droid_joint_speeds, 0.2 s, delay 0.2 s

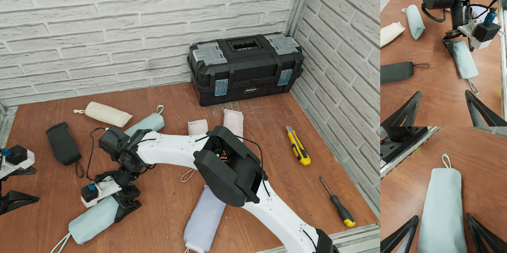R joints 50 141 113 -45 -42 -66, 252 168 27, -39 59 -71, 85 53 -1, 90. L joints 25 100 78 -78 39 105, 298 329 142, 15 -63 -77, -97 -24 1, 81. Camera -41 -1 701, 61 -13 -78, -21 -98 0

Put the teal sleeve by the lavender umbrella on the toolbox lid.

[0.00, -0.01, -0.03, 0.01, 0.00, 0.00, 0.05, 0.00, 0.00, 0.00, 0.00, 0.00, 0.00, 0.14]
